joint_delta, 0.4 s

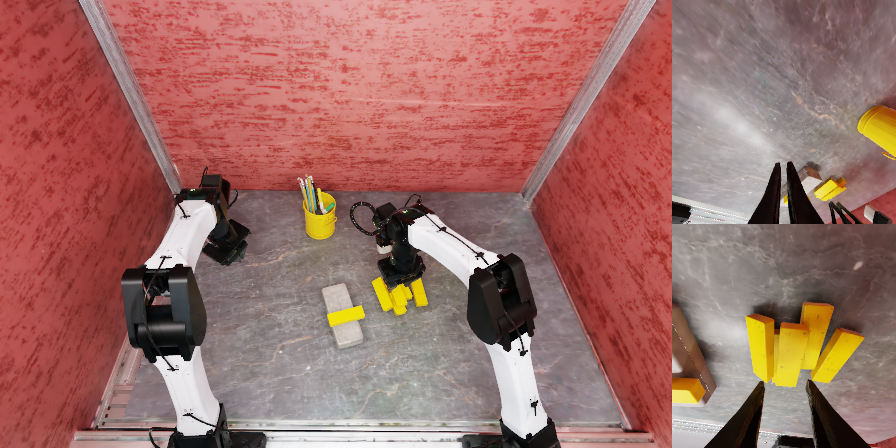R joints 29 130 111 -75 -1 7, 368 -98 65, -6 -3 -100, 39 -92 1, 39. L joints 3 112 98 -68 7 -53, 404 306 129, 13 -11 -99, 82 -55 17, 5. Camera -103 68 888, 63 -1 -78, 1 -100 1

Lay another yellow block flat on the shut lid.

R488479462550503548499 L500500500500500500499
